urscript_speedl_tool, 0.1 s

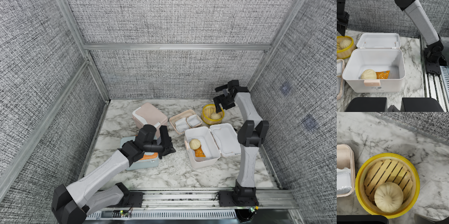R 373 764 637, -17 89 42, 92 -1 39, 74. L 27 682 302, 89 43 16, 18 -2 -98, 0. Camera 900, 0 77 63, 100 0 0

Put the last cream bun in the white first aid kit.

speedl(in_tool([0.003, -0.001, -0.004, -0.02, 0.01, 0.03]), a=5) # right
rq_move(0) # right
speedl(in_tool([0.000, 0.000, 0.000, 0.00, 0.00, 0.00]), a=5) # left
rq_move(255) # left
